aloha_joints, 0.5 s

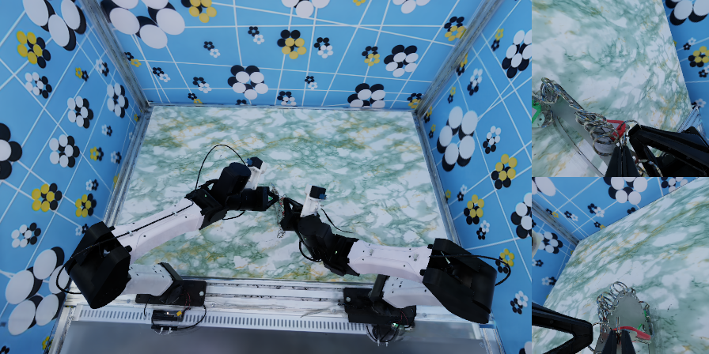R joints 63 76 25 30 33 49, 247 -29 141, 84 45 -31, 21 -78 -58, 3. L joints -40 77 45 -7 19 -41, 252 10 152, 33 -74 -59, -31 -67 67, 1. Camera -115 12 918, 50 3 -87, 5 -100 -1
[-0.705, 1.340, 0.791, -0.115, 0.340, -0.709, 0.02, 1.099, 1.319, 0.435, 0.518, 0.569, 0.859, 0.04]

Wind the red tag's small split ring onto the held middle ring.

[-0.712, 1.341, 0.815, -0.148, 0.332, -0.740, 0.00, 1.108, 1.326, 0.435, 0.542, 0.598, 0.857, 0.00]
